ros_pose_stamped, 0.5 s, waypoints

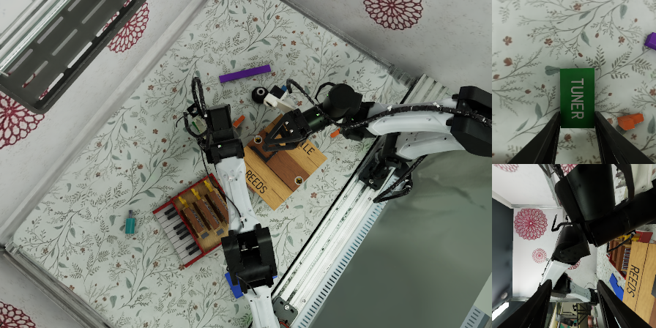R 289 -82 235, 43 90 1, 1 1 -100, 61. L 459 -52 36, 47 -16 -87, -25 -97 5, 47. Camera 219 106 985, 11 -15 -98, -81 -59 0
right_pose: {position: {x: 0.2886, y: -0.0817, z: 0.2350}, orientation: {x: -0.686, y: 0.154, z: -0.160, w: 0.693}}
right_gripper: {position: 0.0613}
left_pose: {position: {x: 0.4590, y: -0.0521, z: 0.0362}, orientation: {x: 0.959, y: -0.114, z: 0.253, w: 0.054}}
left_gripper: {position: 0.0469}

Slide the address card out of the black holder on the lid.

right_pose: {position: {x: 0.2886, y: -0.0818, z: 0.2352}, orientation: {x: -0.686, y: 0.155, z: -0.161, w: 0.693}}
right_gripper: {position: 0.0623}
left_pose: {position: {x: 0.4589, y: -0.0461, z: 0.0148}, orientation: {x: 0.962, y: -0.119, z: 0.244, w: 0.033}}
left_gripper: {position: 0.0432}
